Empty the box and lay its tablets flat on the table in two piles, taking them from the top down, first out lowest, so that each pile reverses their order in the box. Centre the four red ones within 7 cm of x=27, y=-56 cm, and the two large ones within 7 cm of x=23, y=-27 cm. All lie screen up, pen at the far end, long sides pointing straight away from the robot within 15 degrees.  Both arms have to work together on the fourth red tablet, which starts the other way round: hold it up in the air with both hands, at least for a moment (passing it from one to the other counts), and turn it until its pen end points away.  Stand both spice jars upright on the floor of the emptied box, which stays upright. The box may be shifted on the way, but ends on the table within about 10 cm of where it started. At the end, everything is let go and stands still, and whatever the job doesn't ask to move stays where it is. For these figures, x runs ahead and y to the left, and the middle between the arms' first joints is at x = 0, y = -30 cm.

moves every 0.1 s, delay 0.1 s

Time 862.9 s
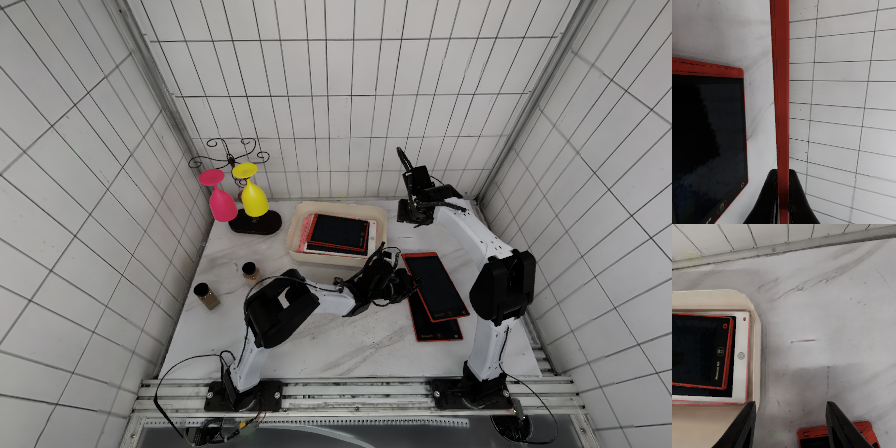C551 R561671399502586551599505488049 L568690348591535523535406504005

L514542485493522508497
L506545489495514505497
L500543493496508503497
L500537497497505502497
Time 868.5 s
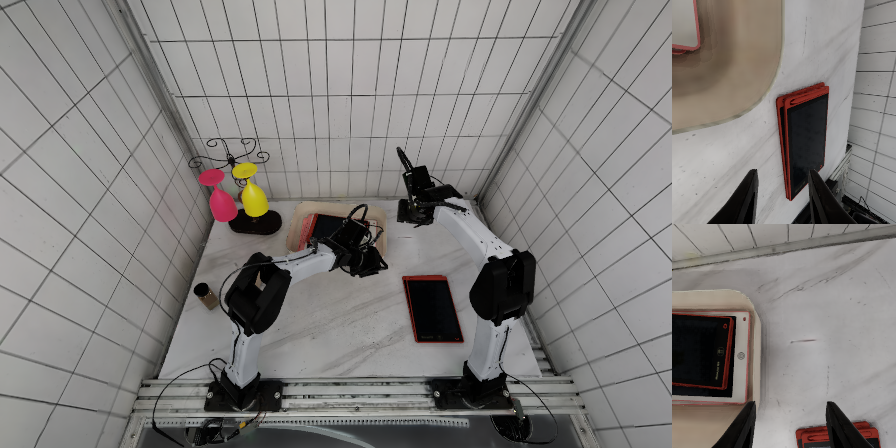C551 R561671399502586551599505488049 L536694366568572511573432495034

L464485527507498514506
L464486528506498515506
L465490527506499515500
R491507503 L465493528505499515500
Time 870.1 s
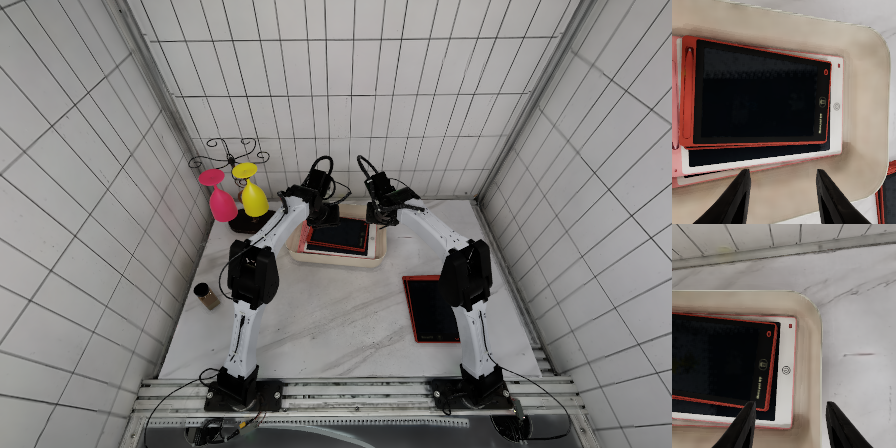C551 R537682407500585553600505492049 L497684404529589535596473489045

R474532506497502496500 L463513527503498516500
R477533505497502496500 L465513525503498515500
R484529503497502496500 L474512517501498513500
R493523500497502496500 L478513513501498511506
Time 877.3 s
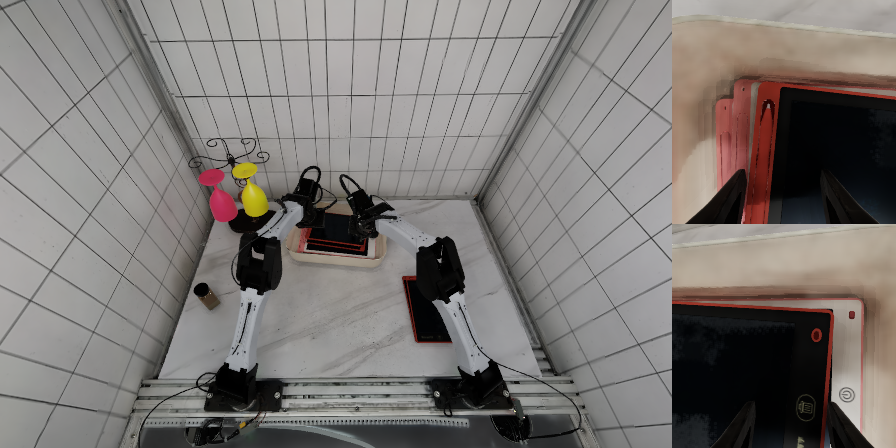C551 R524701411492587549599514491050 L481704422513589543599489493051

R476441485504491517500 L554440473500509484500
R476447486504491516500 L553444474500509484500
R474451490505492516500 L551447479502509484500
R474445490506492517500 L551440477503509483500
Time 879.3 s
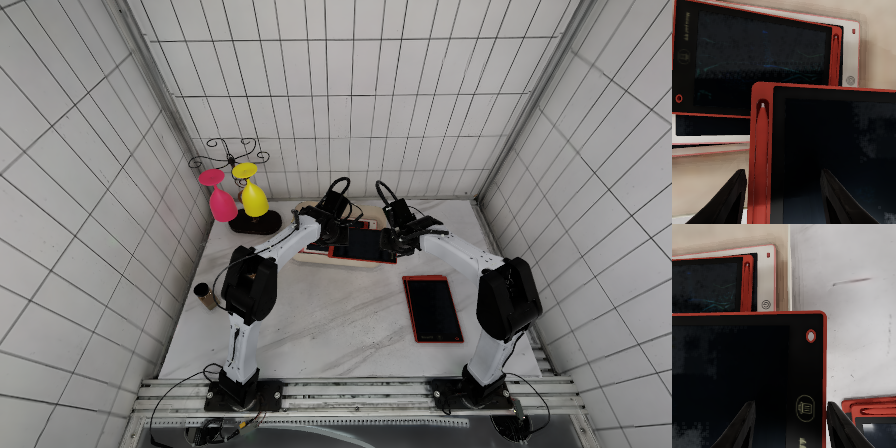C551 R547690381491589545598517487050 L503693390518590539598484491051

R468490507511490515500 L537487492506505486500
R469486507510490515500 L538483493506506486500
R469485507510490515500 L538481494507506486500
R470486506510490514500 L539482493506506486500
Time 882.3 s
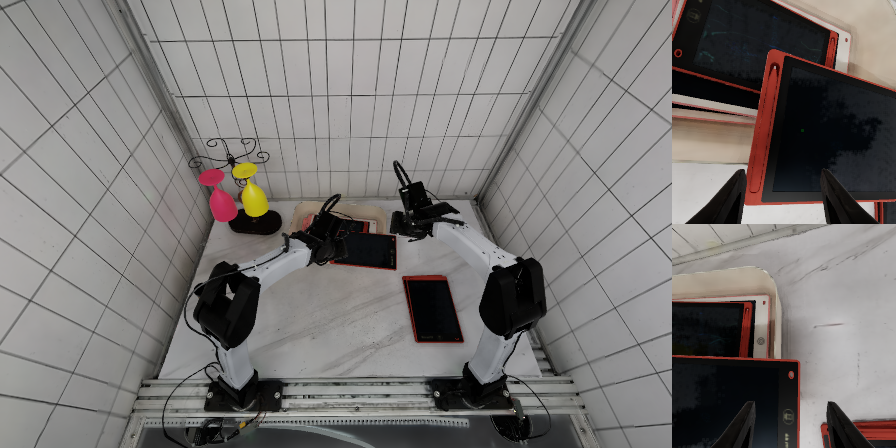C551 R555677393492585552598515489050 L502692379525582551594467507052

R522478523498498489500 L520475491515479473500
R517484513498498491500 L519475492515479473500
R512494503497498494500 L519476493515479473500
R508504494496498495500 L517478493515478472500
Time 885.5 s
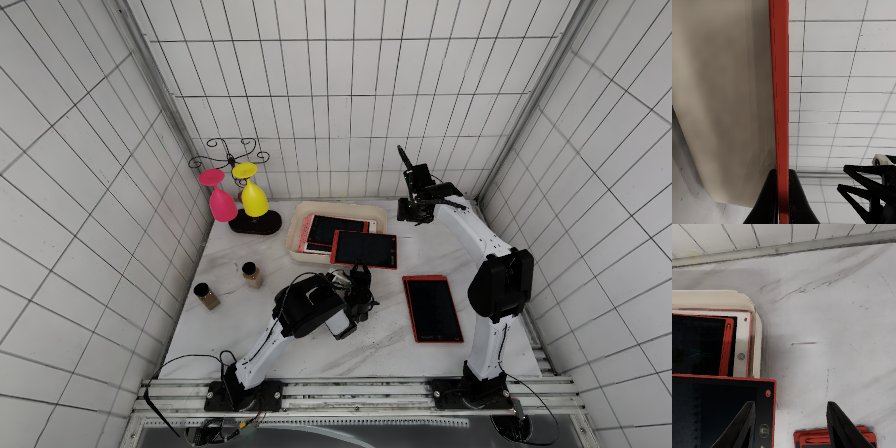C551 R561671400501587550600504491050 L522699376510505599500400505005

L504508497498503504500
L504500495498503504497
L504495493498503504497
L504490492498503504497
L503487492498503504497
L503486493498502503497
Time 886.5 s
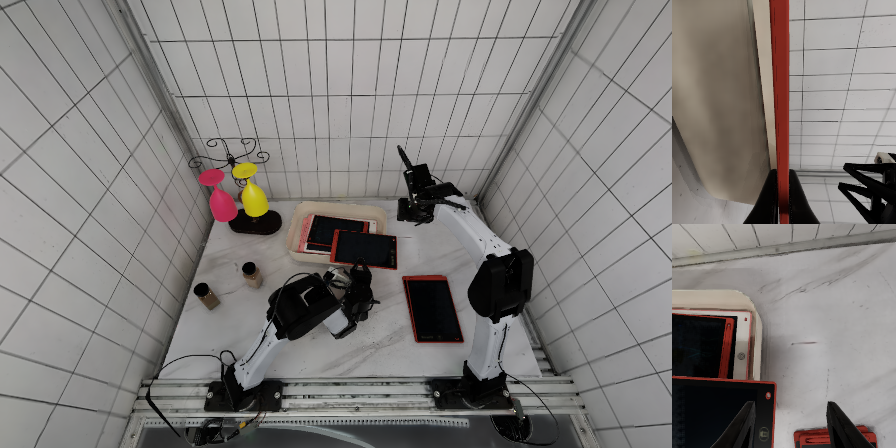C551 R561671400500587550600504492050 L522697376511508599504400508005

L504481493
L503482494
L502483495502501498497
L502483496502501497497
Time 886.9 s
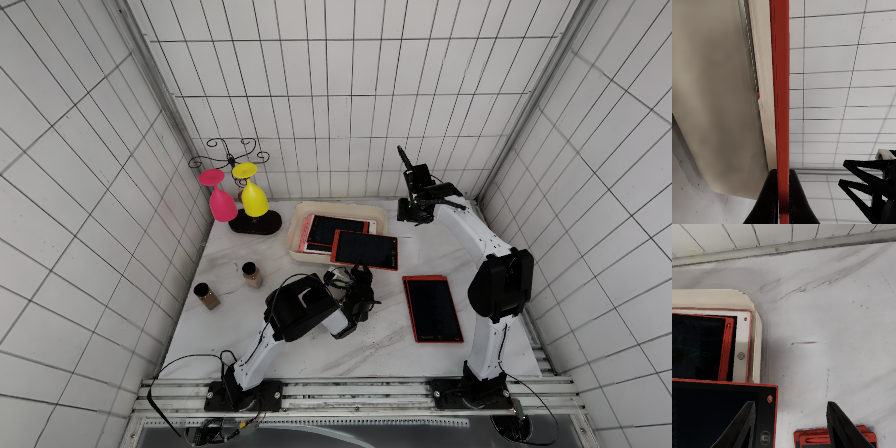C551 R561671400501587550600504492050 L522696375511509599506401509005

L502483496502501497497
L502483496502501497497
L502483496502501497497
L502483496502501497497
L503484497502501497497
L502489498
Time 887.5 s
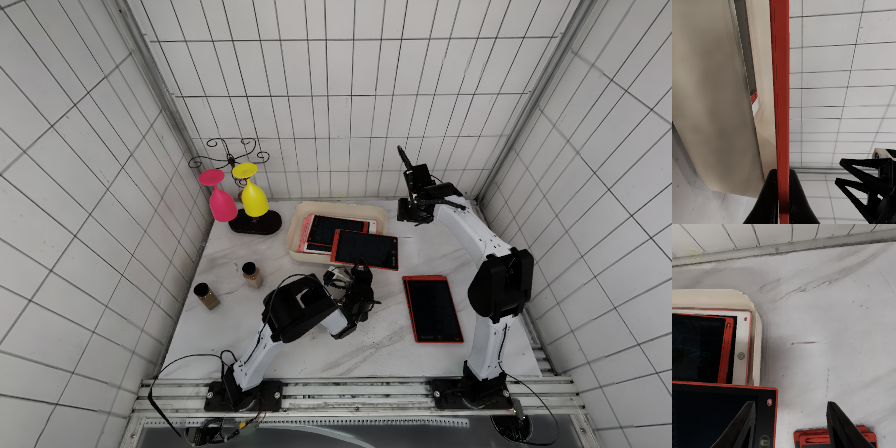C551 R561671400501587550600504492050 L522694374512509599505400508005

L501496499
hold
hold
L509499495499508501497
L518500490497515503497
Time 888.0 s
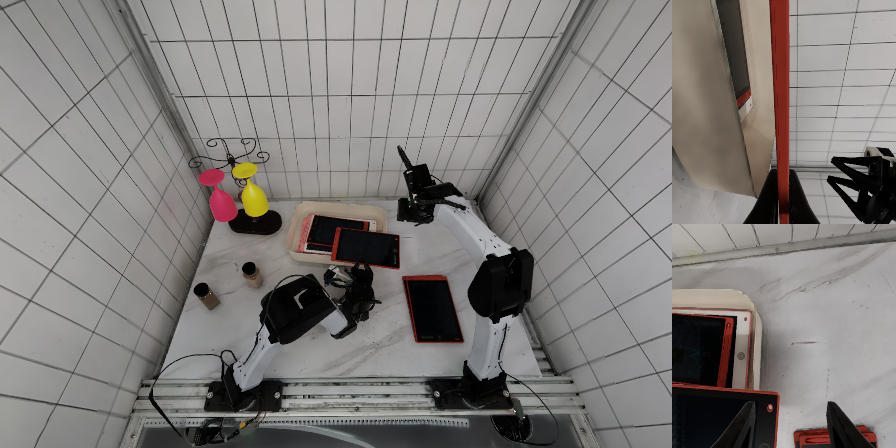C551 R561671400501587550600504492050 L523692374512508599504400507005

L527498485496522504497
L534496483496526504497
L537497482496528504497
L537500481495528505497
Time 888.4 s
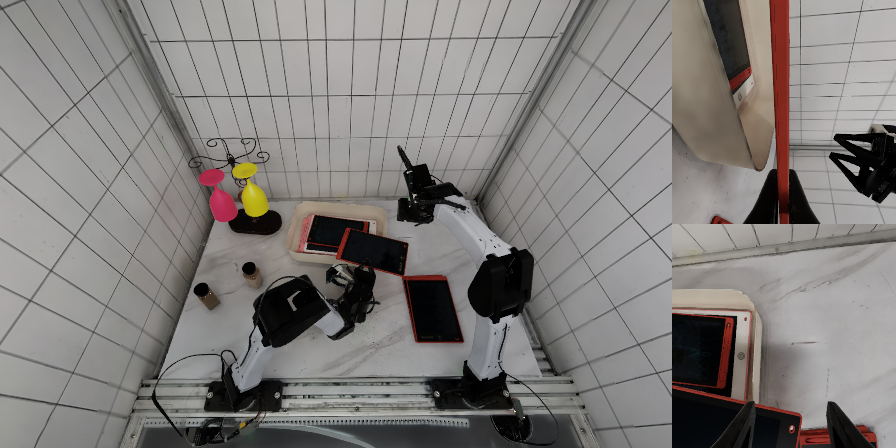C551 R561671400501587550600504492050 L528691370528512595508401510005

L537501481495528506497
L536501480495529506497
L536500480495529506497
L536499480495529505497
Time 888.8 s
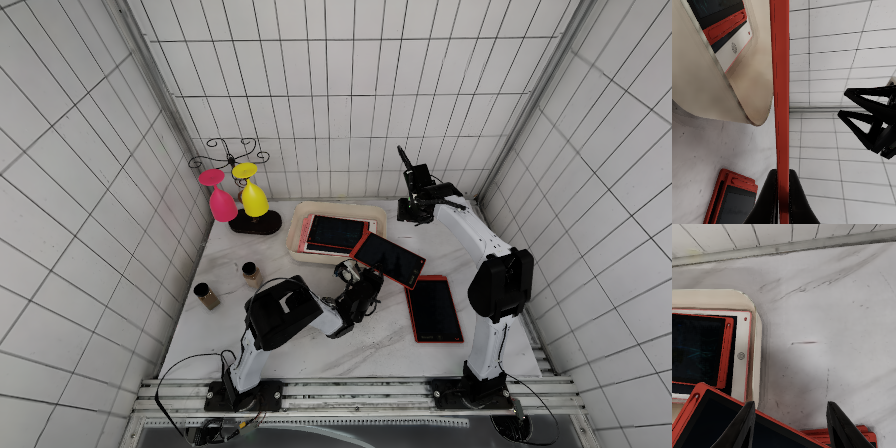C551 R561671400501587550600504492050 L539692364553520582518402513005

L537497480495529504497
L537493482496528503497
L536490484497528502497
L536491483496528503497
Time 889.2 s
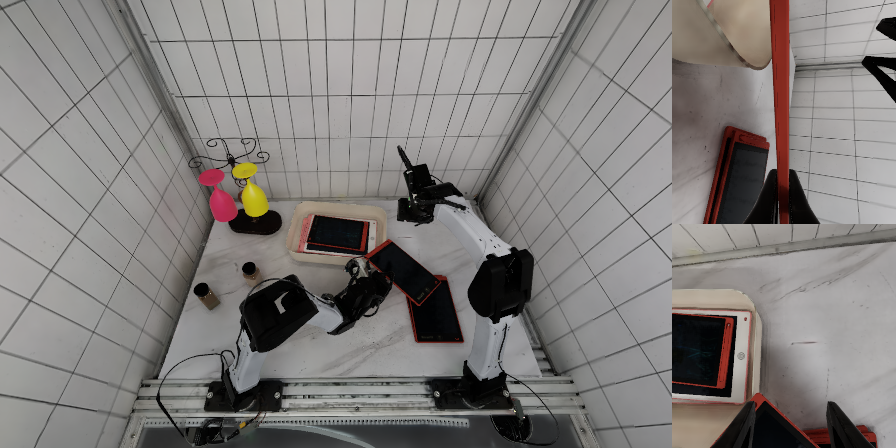C551 R561671400501587550600504492050 L549694358571529564527405514005

L535492482496529503497
L535492481496529503497
L534495480496529502497
L533500480496529503497
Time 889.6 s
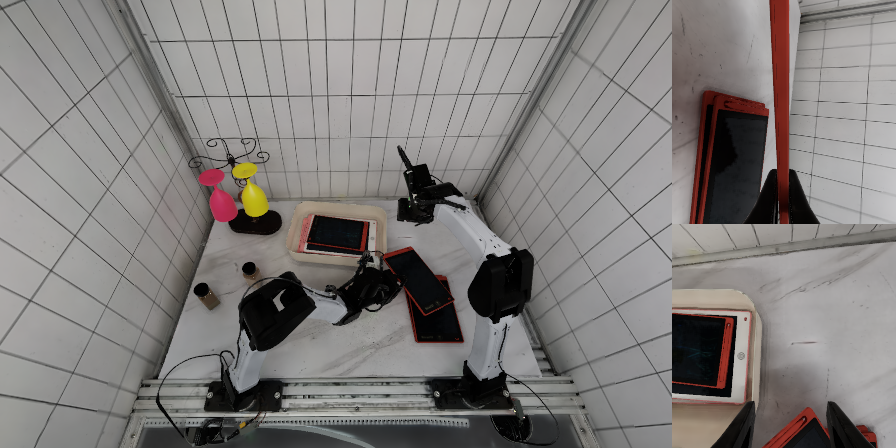C551 R561671400501587550600504492050 L557692354582534545533406511005

L531507480496529504497
L530517481495529505497
L526526481494529506497
L523530481493529507497
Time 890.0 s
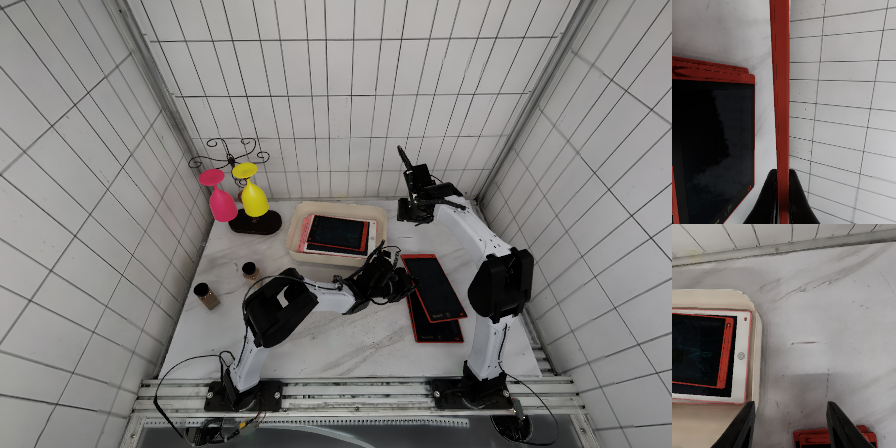C551 R561671400501587550600504492050 L568692348590539519538408505005

L515536486495521505497
L508540490497514502497
L502539493498508501497
L502535497499505499497
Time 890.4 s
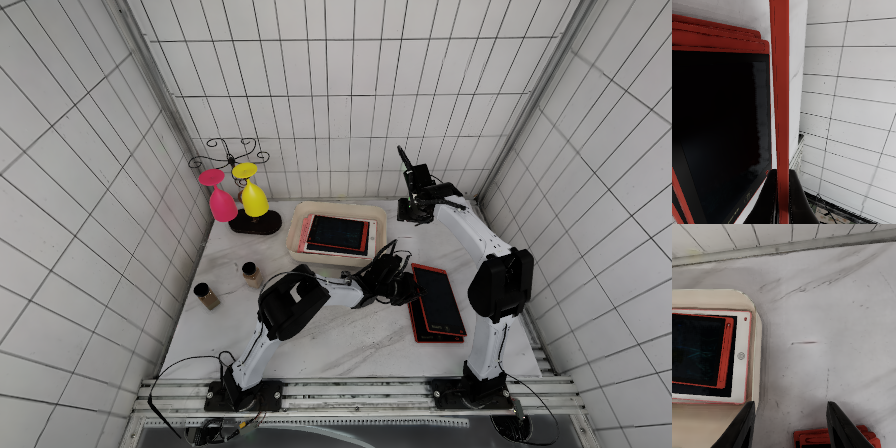C551 R561671400501587550600504492050 L571701345590544504544410503005

L502522500500504497497
L501518500500503498497
L499518500499503500514
L497518499498503501512
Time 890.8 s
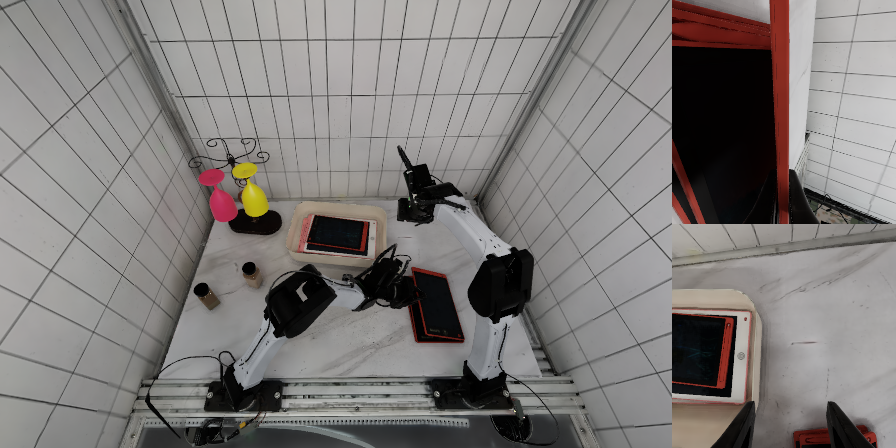C551 R561671400501587550600504492050 L572704345590543503543410501005

L497523499498503504518
L498528499498502506509
L498533500498502509515
L498535500498502510510
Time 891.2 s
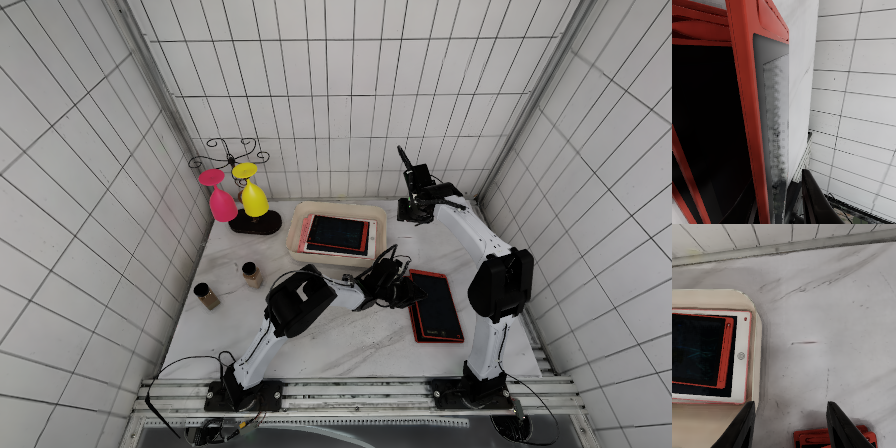C551 R561671400501587550600504492050 L571707344589545502545411501029

L496529502498501508505
L494524502498501506500
L480519502499501504500
L470517501499501503500
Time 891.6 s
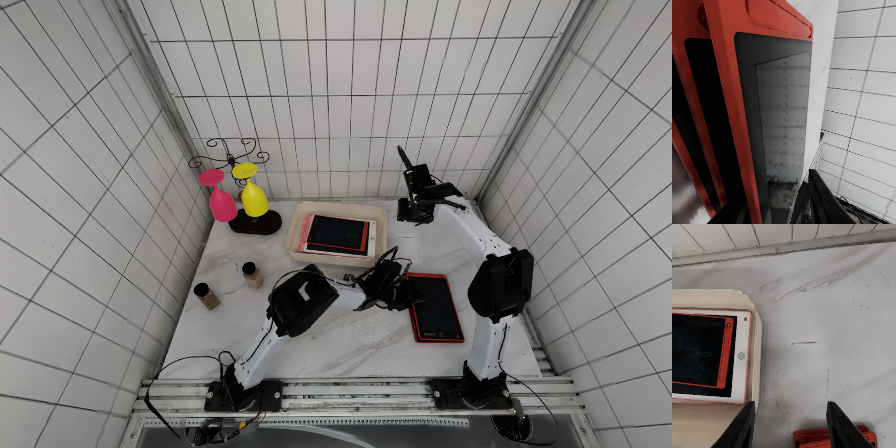C551 R561671400501587550600504492050 L570711344587550501550413501034

L464515501
L470489501
L477469500
L487469498
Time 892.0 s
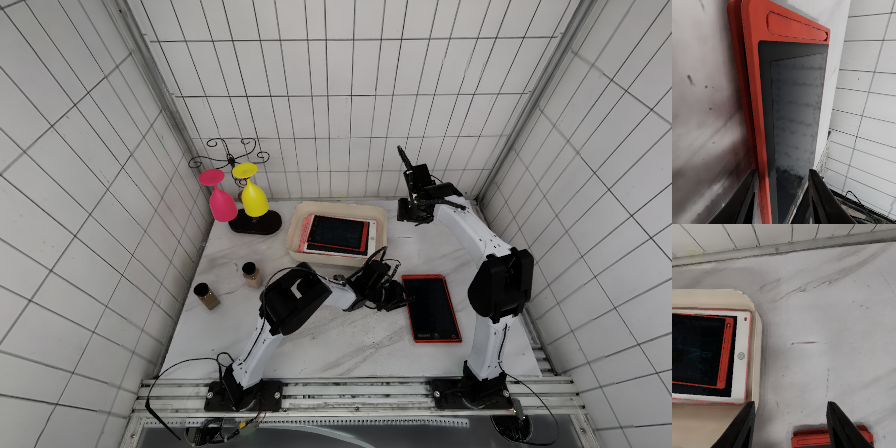C551 R561671400501587550600504492050 L560711345585553502553415503034

L495476498
L496498496497502501500
L495514496495502503500
L496513497496502503500
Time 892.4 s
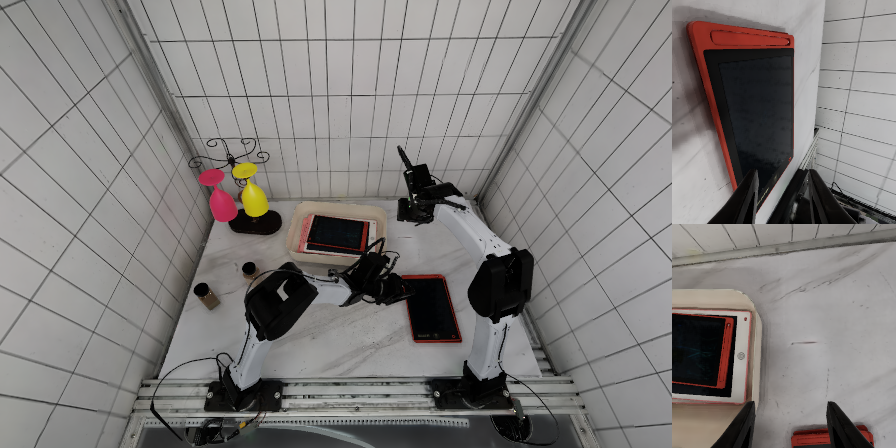C551 R561671400501587550600504492050 L560702345587550503550413500034

L496512497496502502500
L497512497496502502500
L497511498497502502500
L497511498497501502500
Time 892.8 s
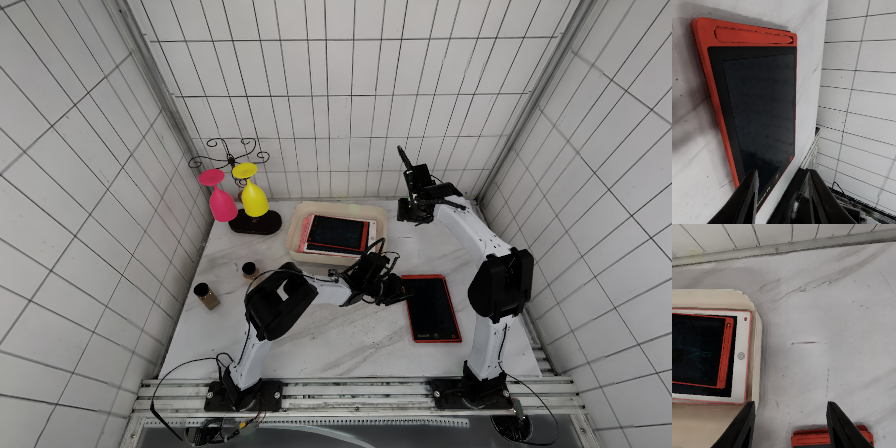C551 R561671400501587550600504492050 L559702345586550502550414500034

L497511498497501502500
L497511498497501502500
L497511498497501502500
L497511498497501502500
L497511498497501502500
L497510498497501501500
L498509499497501501500
L498509499
L499508499
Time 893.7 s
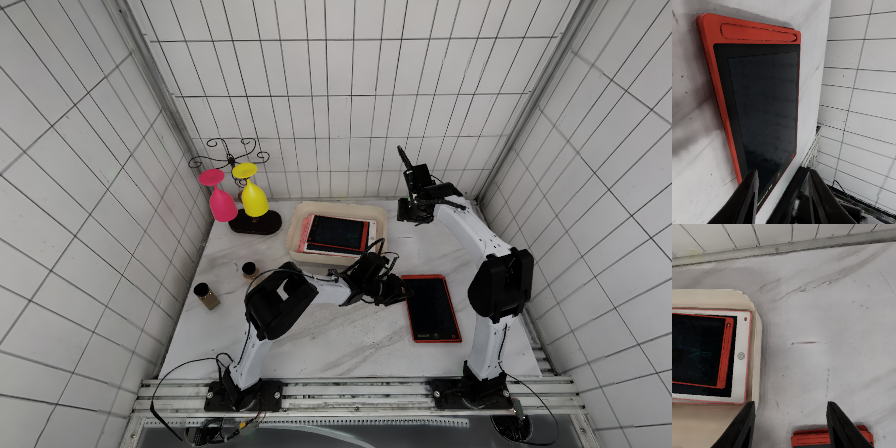C551 R561671400501587550600504492050 L559703344586551501551414501034

L499507499
L499506499
L499507500
L499507500
L499507499
L499507499
L499507499
L490499508501499505500
L481492517503499509500
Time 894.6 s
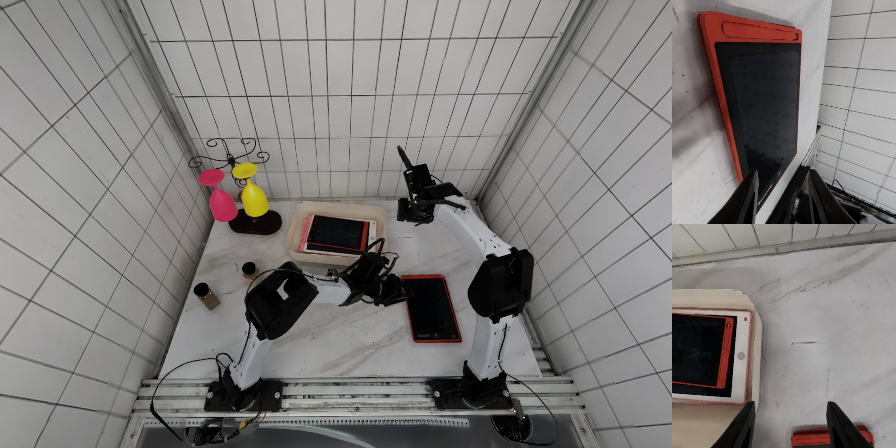C551 R561671400501587550600504492050 L559703344586551500551414501034

L473483526505498512500
L481475523506499508500
L481466524509499507500
L478468524509499508500
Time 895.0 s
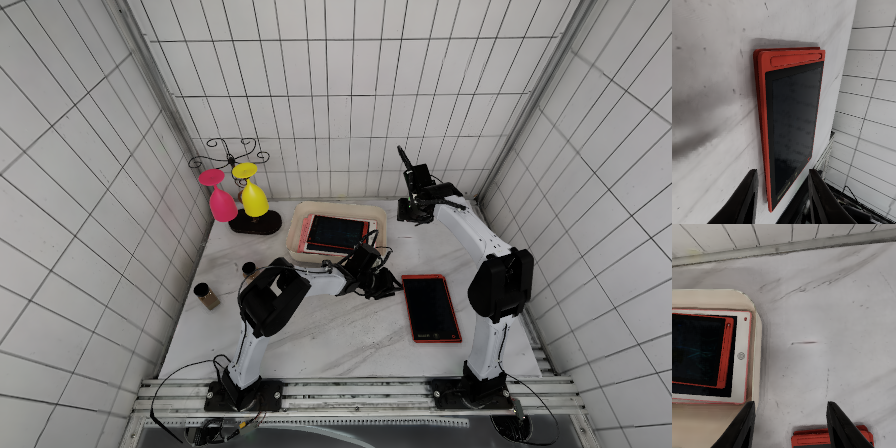C551 R561671400501587550600504492050 L550703351580560502560420502034

L471471529509499511500
L477476524508499509500
L475477525508499509500
L473478523508499511500
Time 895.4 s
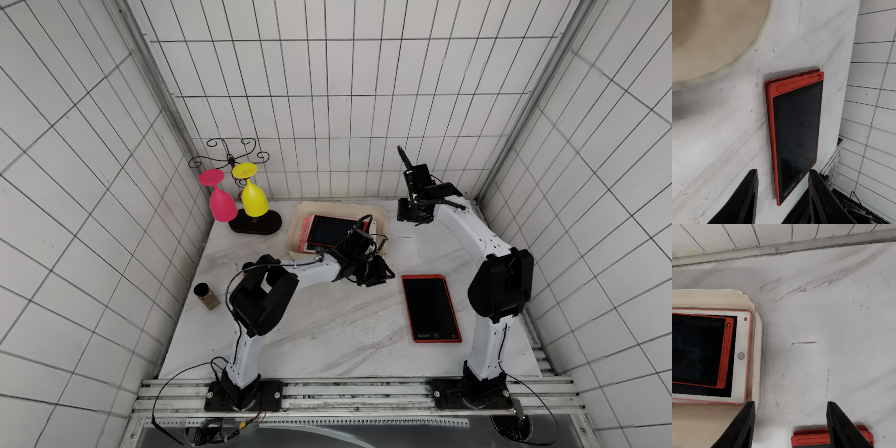C551 R561671400501587550600504492050 L543699359574567506568426499034

L469475528509499512500
L477476523509499509500
L474477525509499510500
L471479524508499511500
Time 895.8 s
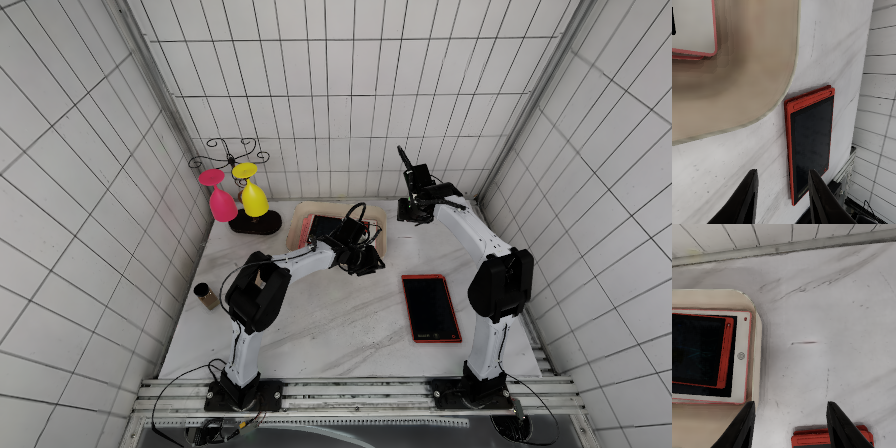C551 R561671400501587550600504492050 L536696366567573510574433497034

L467477529509499512500
L474481524508499510500
R491507502 L471487523507499511506
R483513505 L470491523506499513506
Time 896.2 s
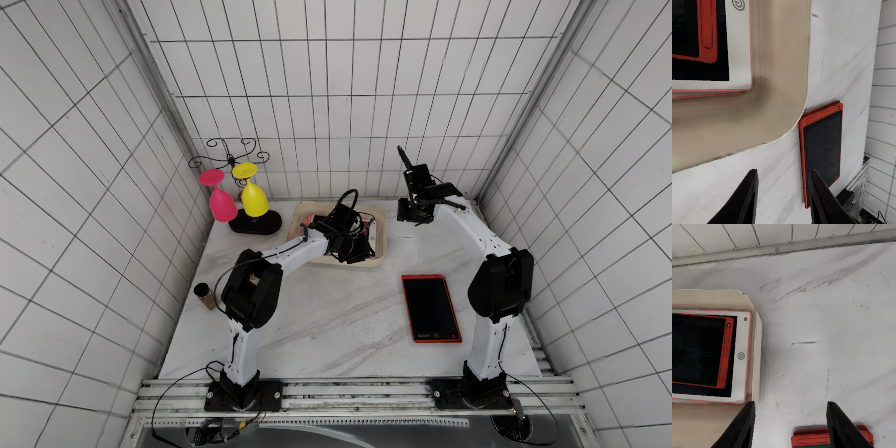C551 R561671400501587550600504492050 L528691374561578516579440494035

R477519507 L466490528507499514500
R480520506499501499500 L474494523506499512500
R476522506 L471499523505499513500
R476519508498502498500 L469501523504499514500
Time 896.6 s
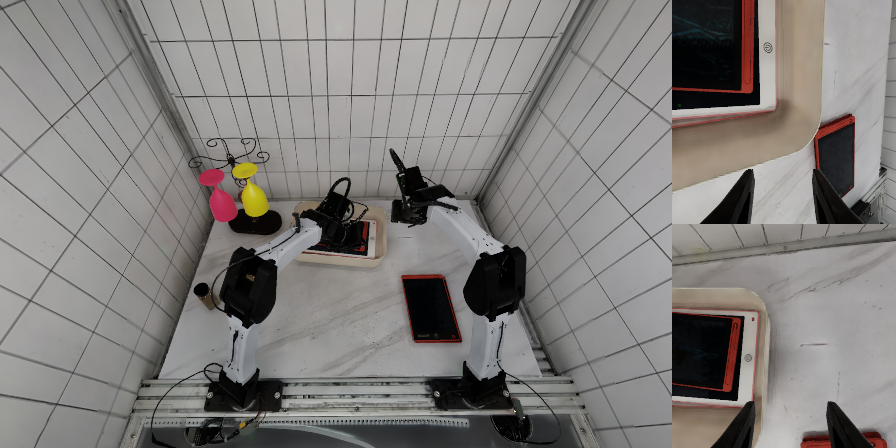C551 R556675401500587550600504492050 L518687382552583522585449492040

R472517510 L465499529505499515500
R478512509 L472498523504499512500
R478512506 L469499523505498513500
R478512506 L469500523505499514500
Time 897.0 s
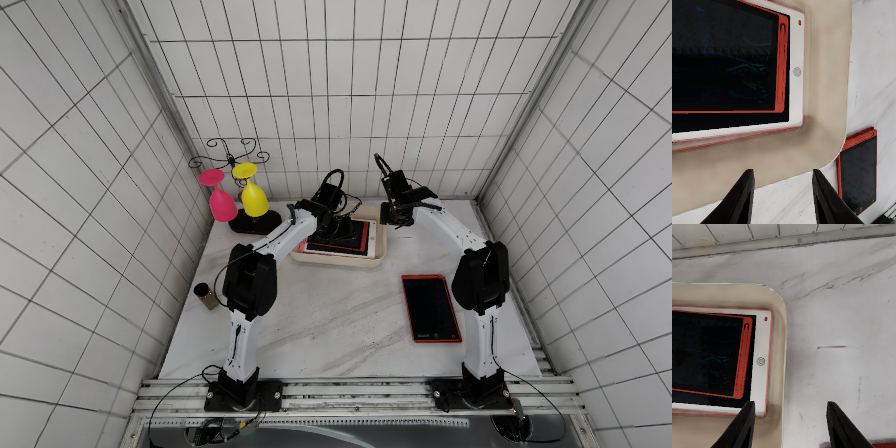C551 R549680403501587549600504493050 L511686390544586526590457491040

R473514508 L465500529506499515500
R478514504498502498500 L472499523504499512500
R478516504497502498500 L469500524504498513506
R478516504497502497500 L468501524504498514506
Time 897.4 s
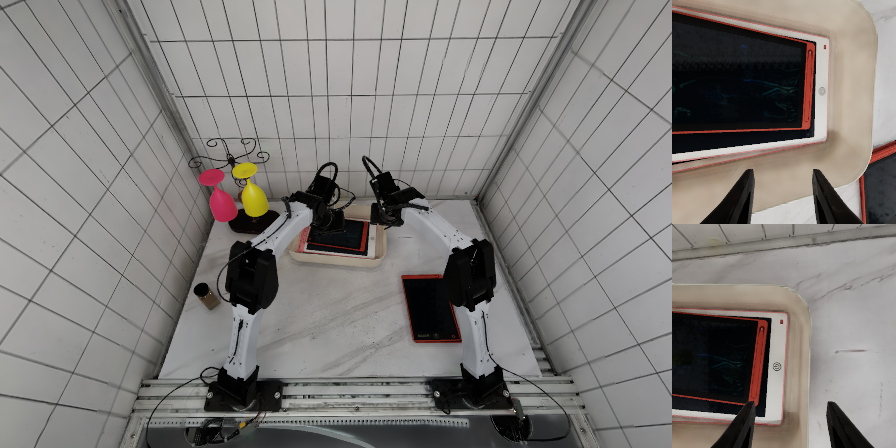C551 R541682406501587550600504492050 L503686397535589530594466490041

R475518506498502497500 L465502529506499515500
R480517501497502497500 L471502521504499513500
R481520500497502497500 L468504522504498514500
R481521501497502497500 L468505524505498514500
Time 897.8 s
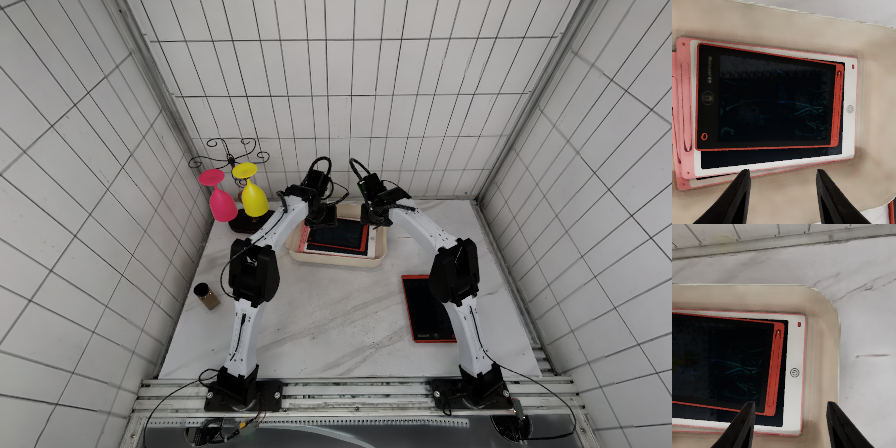C551 R533686408501587549600503492050 L493687406524591535597477491045

R480522504498502498500 L466506528506498515500
R483521501498502498500 L470506522504498513500
R490516497497502497500 L473507519504498512500
R496510497498502497500 L478507515503499510500
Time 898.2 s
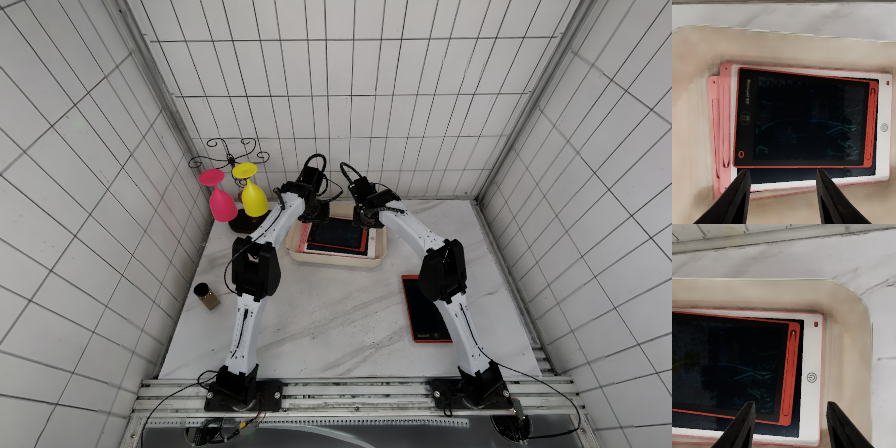C551 R528691409502588548600503492050 L486689412516591539599487491045

R499504499 L482507514504499510500
R500505498 L484507515504499509500
R500506498 L485505514504499508500
R499506498 L487503514504499506500
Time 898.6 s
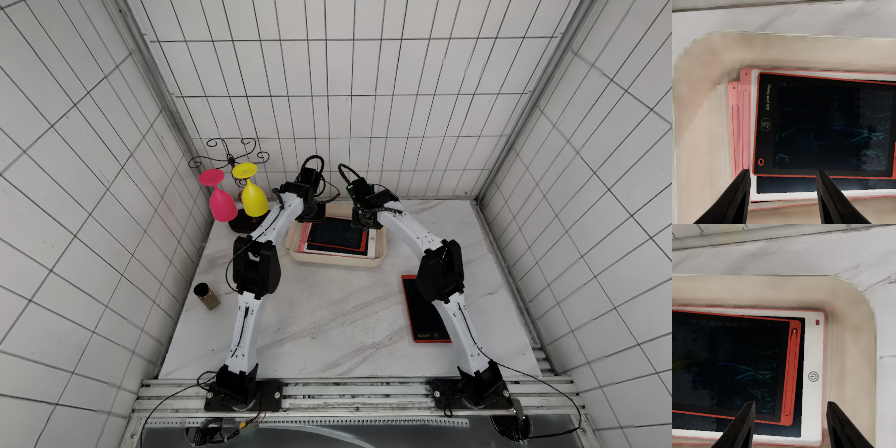C551 R528691409502588548600502491050 L482692415509592539599494491045

R499506498 L488500514505499505500
R499506498 L489499515505498505500
R499506498 L490500514505498505500
R499506498 L490501514504498505500
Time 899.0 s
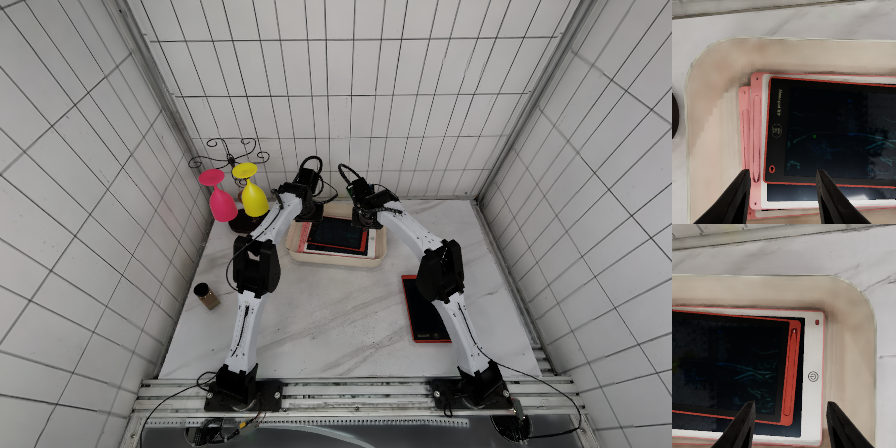C551 R528691409503588548600502491050 L479693417506591541600497491045

R499506498 L492501511504499505500
R499506498 L493499509504499504500
R498505499 L495497507503499503500
R498506499 L495498506503498503500
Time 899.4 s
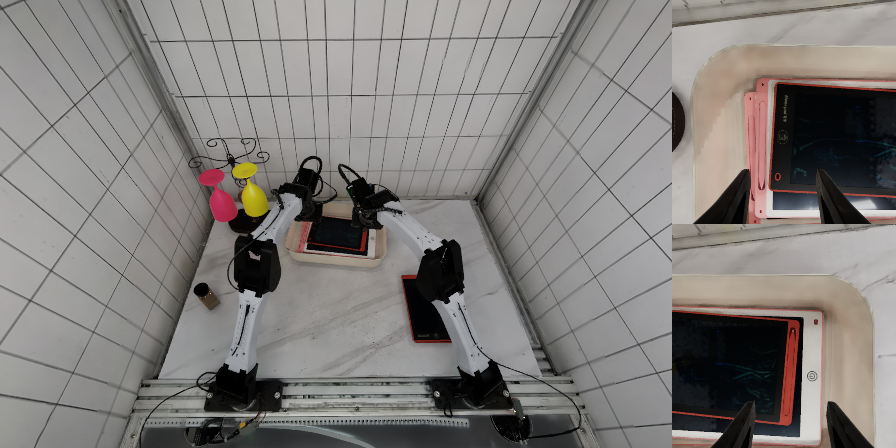C551 R528691409503588548600501491050 L478694419505591542600499491045

R498505499 L495498505502498503500
R498506498 L495498505502498503500
R498506498 L496498505502499502500
R498506498 L496498505502499502500
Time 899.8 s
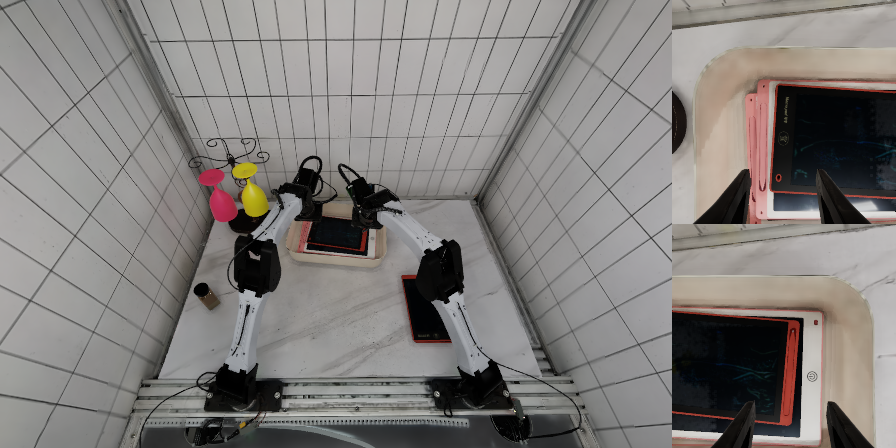C551 R528691409503588548600501491050 L478694419504591542600500491045

R498506498 L496498505502499502500
R498506498 L496498505502499502500
R498506498 L496498505502498502500
R498506498 L497498504502498502500
R499505499 L498498504
R499504499 L498498503
R500504500 L499498503
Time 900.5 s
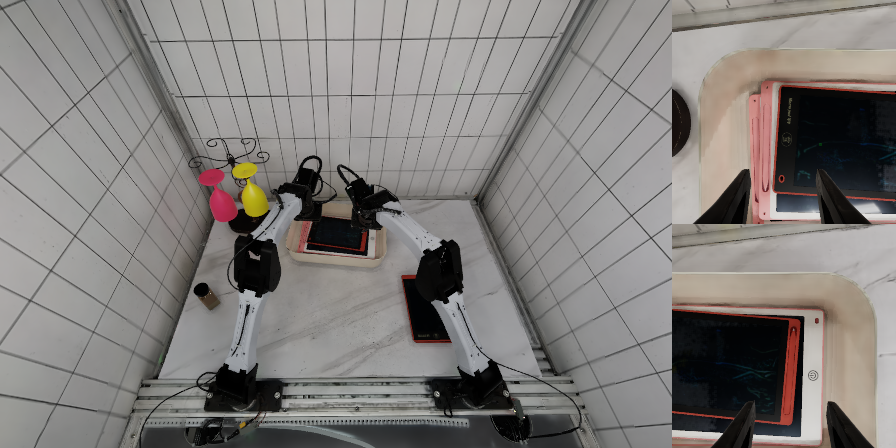C551 R528691409504588548600501491050 L477694419503590543600501491045

R500503500 L499499503
R500504500 L499498503
R500503500 L499498503
R500504500 L499499503
R500504500 L499498503
R500504499 L499499503
R500504499 L499499503
R500504500 L499498503
R500504500 L499499503
R500504499 L499498503
R500518504 L499512508500499501500
R500532509 L500525512499499501500
R500544513 L500535515497499501500
R502550510 L499538510
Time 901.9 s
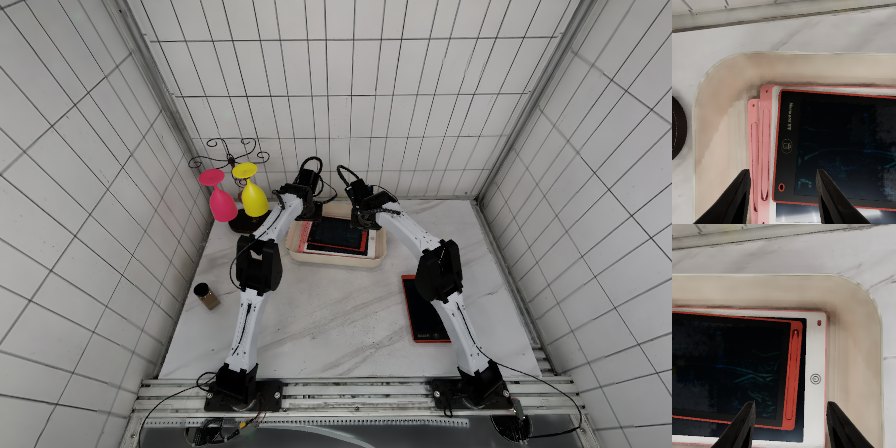C551 R527696410503588548600501491050 L477700422502591542600501492045

R503548507 L499534506
R502539505 L499527501
R501531507 L500525502
R501528505500500501500 L500522501501500500500
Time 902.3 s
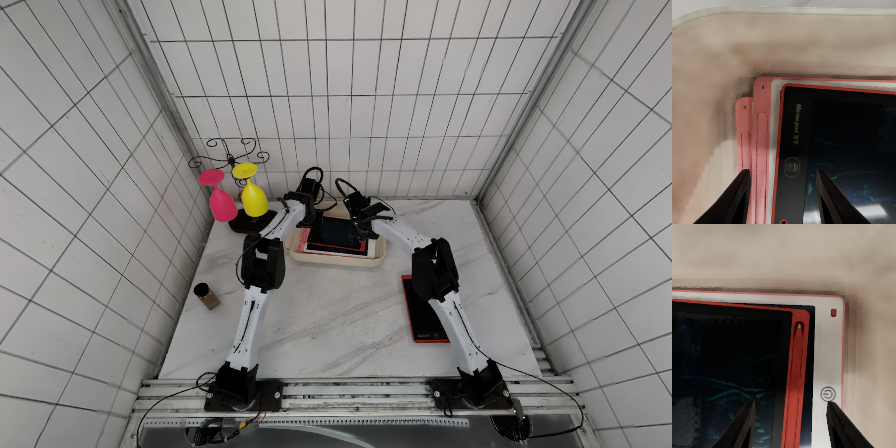C551 R527708410505589546600500491050 L476712422501593538600502492045

R503530501498499500500 L500517500501500500500
R504531497496499499500 L499518498499500500500
R505533493495499498500 L497525491496500501500
R505529494495499501500 L496527488493500499500
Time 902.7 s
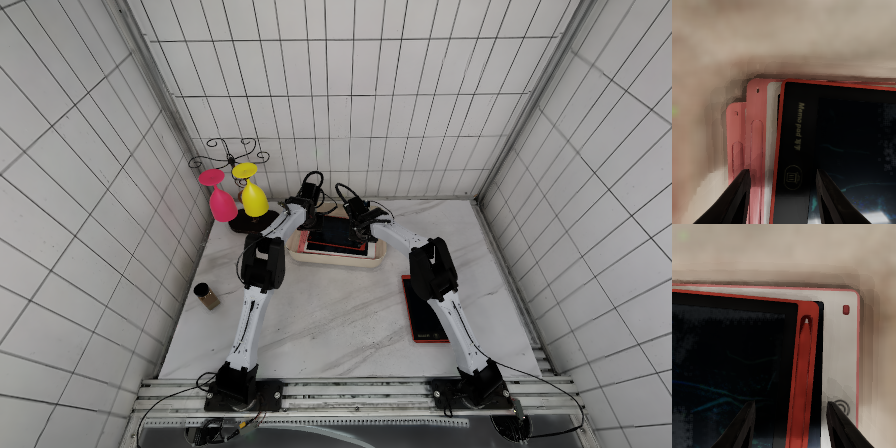C551 R527713411504588547600500490050 L477714424502591542600501492045

R506530491494499504500 L496527485492500496500
R507531488493499506500 L496528483490500493500
R508532486491499507500 L497529481489500492500
R498529487492498507500 L507527480489501493500
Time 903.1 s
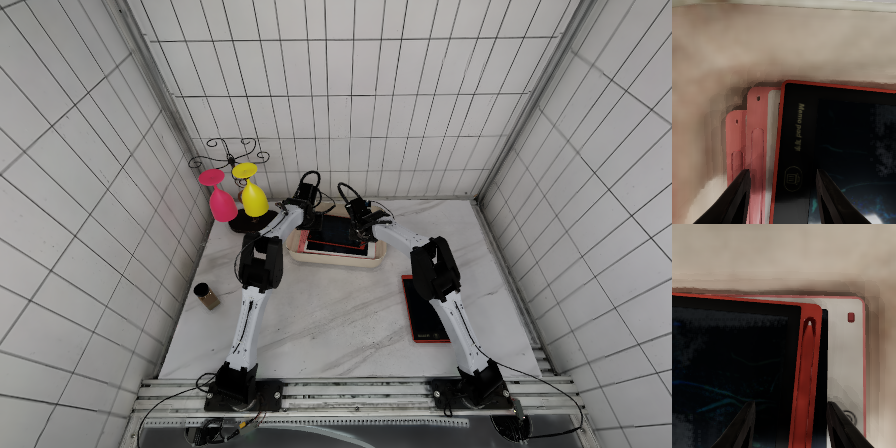C551 R526713412499587550599506491050 L477714425508590543600495492045

R487526487492496506500 L517525479490503494500
R478523486493495505500 L526523477490504495500
R474520488494494506500 L532523476490505494500
R464517489495493507500 L541522475490507492500
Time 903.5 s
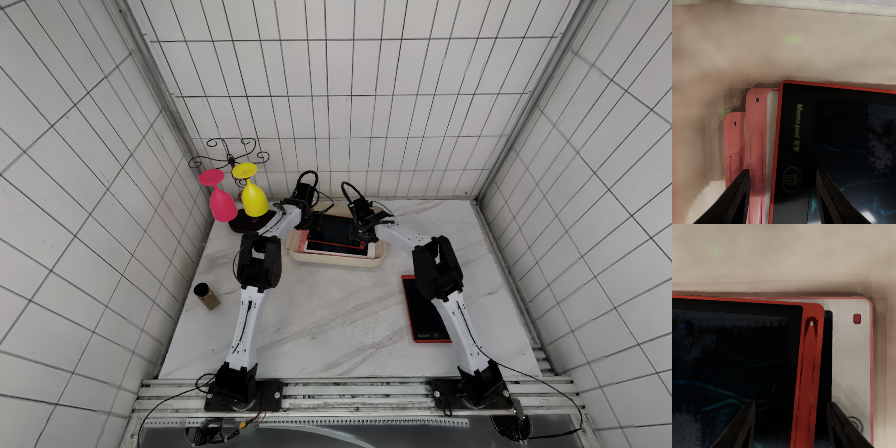C551 R525713413495586550599511491050 L477714425511590543599492491045

R458515490496492508500 L549520475491508491500
R463511492497493508500 L544516478492507492500
R460506493498492510500 L546512480493508490500
R459490494500493512500 L544496482494508489500
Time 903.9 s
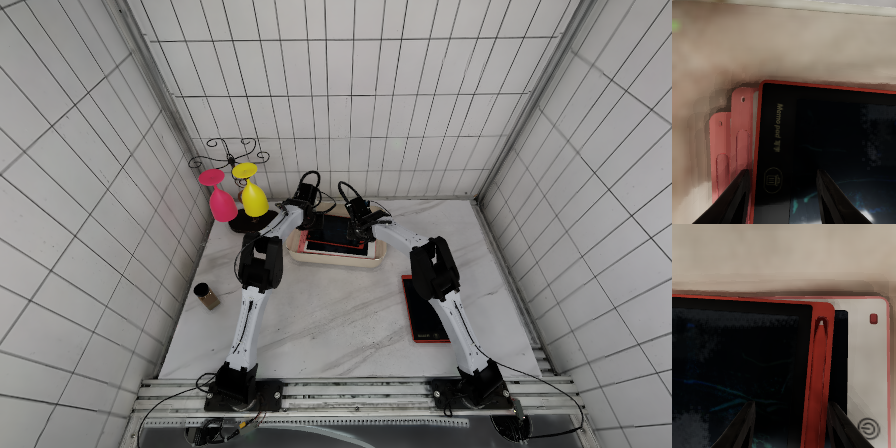C551 R523713413494587549599512491050 L479714425512589543599491490046

R459474496501493514500 L543479485494509487500
R458458497503494516500 L542463487495510486500
R457443500505494517500 L541449491498510484500
R464432494505488518500 L545441479499506482500
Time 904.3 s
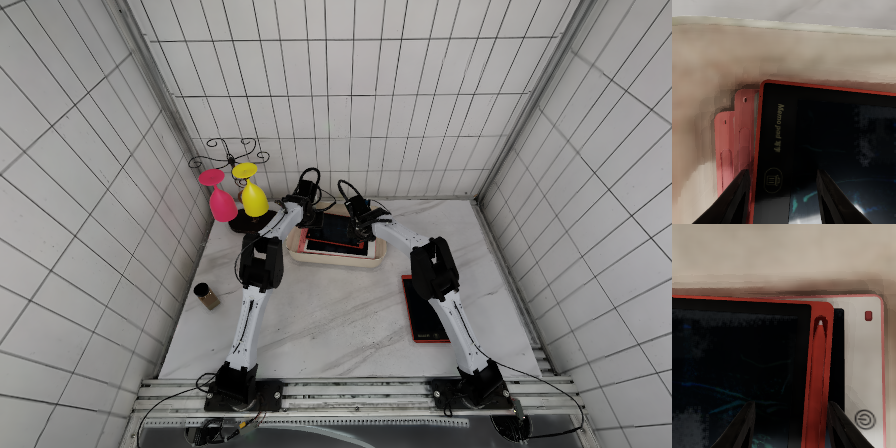C551 R523711413494587548598513488050 L479709425513590542599490491046

R473425486504482517500 L551440464498502481500
R474435486504483516500 L552451463497502483500
R472443492506485515500 L552455472499504484500
R475442492507483516500 L553449471501502484500
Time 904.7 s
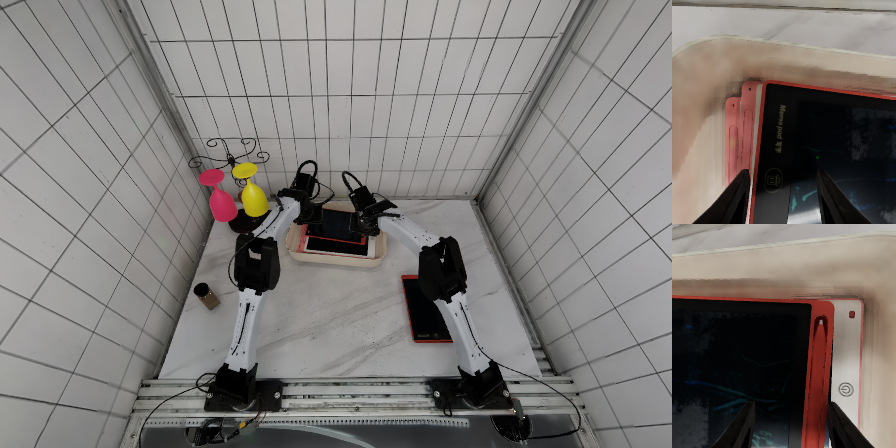C551 R524700411489588547598517491050 L480700421515590542599485496046

R477440484505478516500 L554444461500499484500
R474444484504479516500 L552447463500500485500
R470446491506483516500 L549450474502502486500
R468454489507481515500 L547459474503500487500
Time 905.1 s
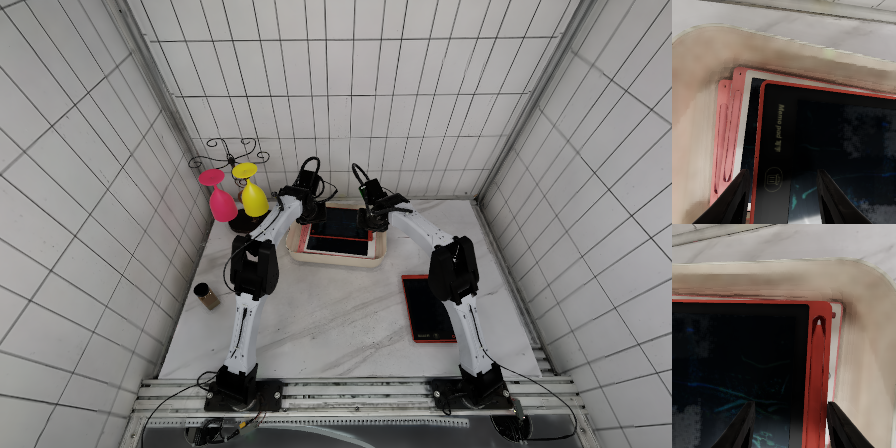C551 R529692409485588545598519497050 L484691416516589543598481502046

R469461483505478514500 L548469467502497488500
R474460478504475514500 L552468460502495488500
R479454479506475514500 L556459461505494487500
R480457478506473515500 L559460463507491486500
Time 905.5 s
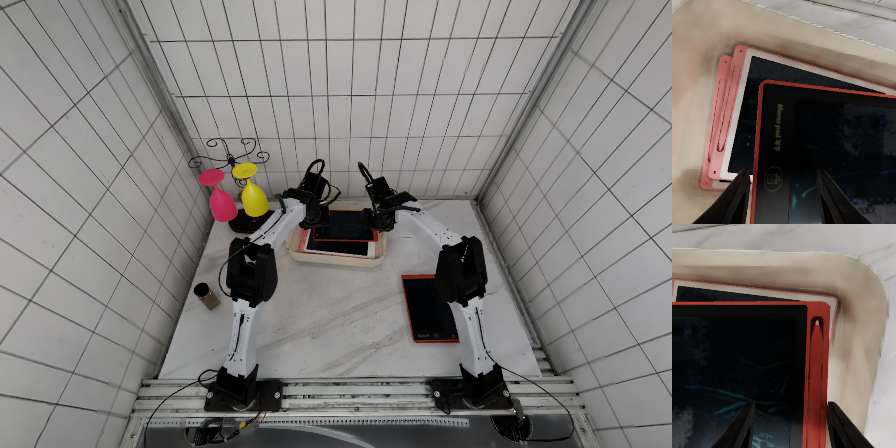C551 R534690405481589541598518506050 L488688406511590542598482512046

R479464474505471515500 L559467461508488485500
R472471477505473516500 L552474470507491485500
R472476476504472516500 L552477472508489485500
R472477475505471517500 L553476473509487484500
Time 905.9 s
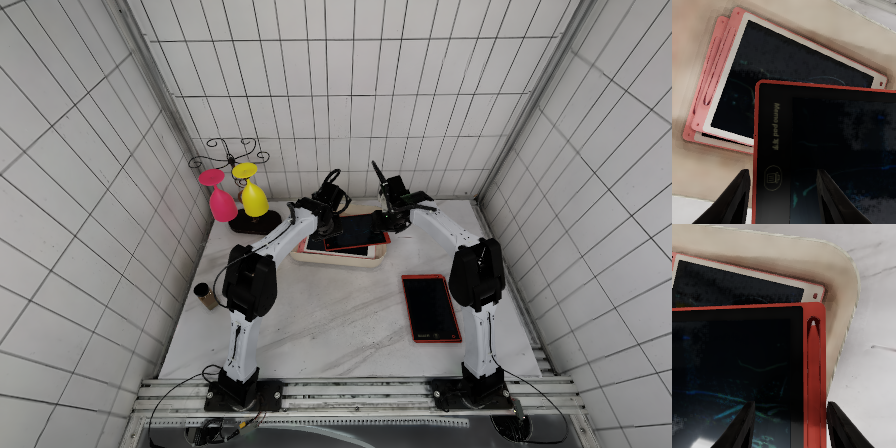C551 R540688400477590537597518517050 L495687395506590543596483523046

R469475477505473517500 L549474479510489484500
R472473475504473517500 L552471476511488483500
R472473474504471517500 L552470476511486483500
R469474473503473517500 L548471480511488483500
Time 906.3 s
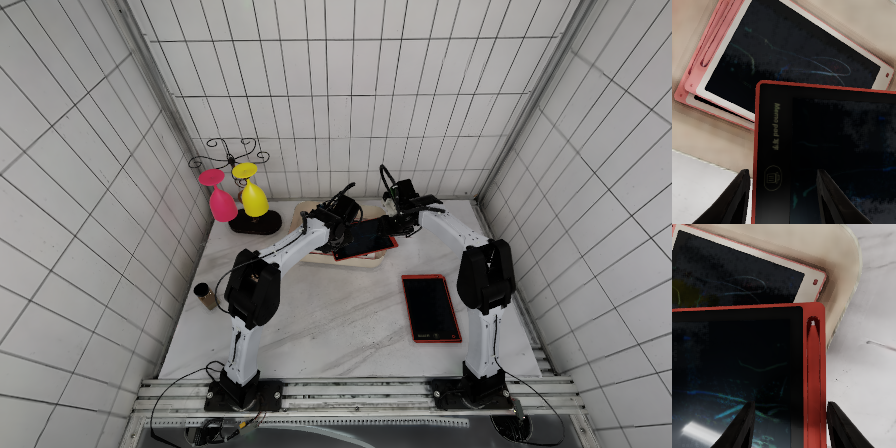C551 R544690397472590533594519529050 L501689386499590544592484536046

R467486474502476517500 L544481487510491483500
R461494475501479517500 L537489495510494483500
R459500475500480517500 L534493500510496483500
R461493479500483516500 L535485505511498483500
